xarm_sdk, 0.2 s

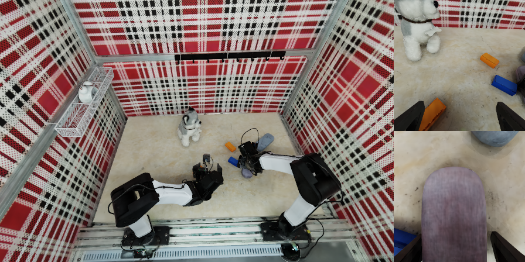R 331 -223 21, 43 -18 -89, -33 -94 3, 77. L 279 13 122, 90 -18 -39, -16 -98 9, 89. Camera -135 68 881, 65 0 -76, -3 -100 -2
right.set_servo_cartesian([331.1, -222.7, 20.7, 178.3, -27.6, -18.7])
right.set_gripper_position(693)
left.set_servo_cartesian([279.5, 12.8, 122.0, 166.3, -66.5, 3.5])
left.set_gripper_position(802)

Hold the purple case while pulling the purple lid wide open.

right.set_servo_cartesian([332.2, -221.8, 30.4, 179.5, -28.8, -19.8])
right.set_gripper_position(699)
left.set_servo_cartesian([271.7, -11.1, 112.4, 171.4, -65.6, -1.5])
left.set_gripper_position(797)
